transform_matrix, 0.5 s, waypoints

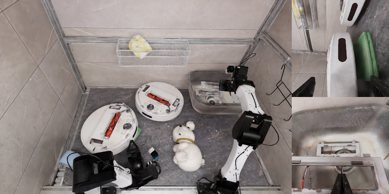R 547 -453 221, 69 -10 -72, -15 -99 -1, 3. L 213 116 106, 98 16 -8, -6 -16 -99, 93. Camera -131 74 926, 65 -3 -76, -4 -100 1
right matrix: 0.706 -0.151 0.691 0.547 -0.116 -0.988 -0.098 -0.453 0.698 -0.011 -0.716 0.221; gripper: 0.003
left matrix: 0.173 -0.057 0.983 0.213 -0.974 -0.159 0.162 0.116 0.147 -0.986 -0.083 0.106; gripper: 0.093

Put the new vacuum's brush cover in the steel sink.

right matrix: 0.800 -0.103 0.591 0.558 -0.083 -0.995 -0.062 -0.472 0.594 0.000 -0.804 0.120; gripper: 0.000
left gripper: 0.094
